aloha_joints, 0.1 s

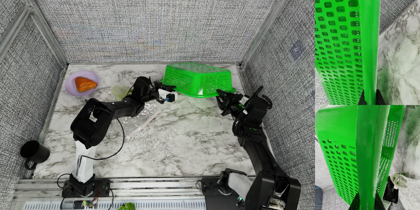R joints -14 64 31 21 -42 98, 353 -278 238, 87 47 -16, -27 16 -95, 16. L joints -34 121 73 38 31 62, 432 -89 167, 40 -90 -16, -57 -11 -82, 11. Camera -106 13 894, 52 -2 -85, -2 -100 2
[-0.590, 2.119, 1.270, 0.659, 0.538, 1.074, 0.12, -0.245, 1.109, 0.544, 0.360, -0.736, 1.707, 0.17]

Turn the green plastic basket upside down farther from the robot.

[-0.562, 2.136, 1.258, 0.701, 0.503, 1.184, 0.00, -0.248, 1.101, 0.512, 0.317, -0.725, 1.681, 0.00]
